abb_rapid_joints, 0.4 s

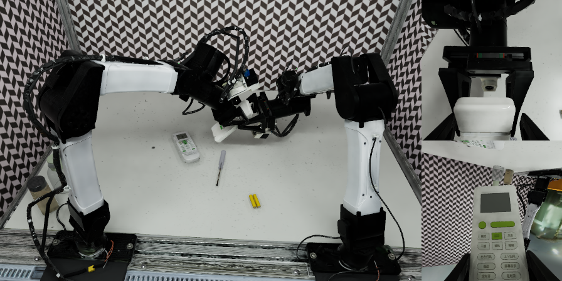R joints 14 116 79 -39 -81 91, 333 -40 162, -23 96 -16, -94 -26 -21, 55. L joints -41 96 74 -20 16 31, 324 -43 191, 34 -68 -65, -94 -27 -21, 66. Camera -393 4 707, 75 4 -66, 5 -100 0
T_ROB_R: MoveAbsJ [14.4,115.8,78.5,-39.3,-80.7,90.7], vmax, fine, tool0;
T_ROB_R: g_MoveTo 54.5;
T_ROB_L: MoveAbsJ [-41.2,96.0,73.8,-19.7,16.2,30.5], vmax, fine, tool0;
T_ROB_L: g_MoveTo 66.0;

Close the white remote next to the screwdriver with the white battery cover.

T_ROB_R: MoveAbsJ [14.4,115.2,78.1,-38.7,-79.7,91.0], vmax, fine, tool0;
T_ROB_R: g_MoveTo 12.9;
T_ROB_L: MoveAbsJ [-43.2,96.9,81.4,-22.5,15.4,28.9], vmax, fine, tool0;
T_ROB_L: g_MoveTo 67.4;
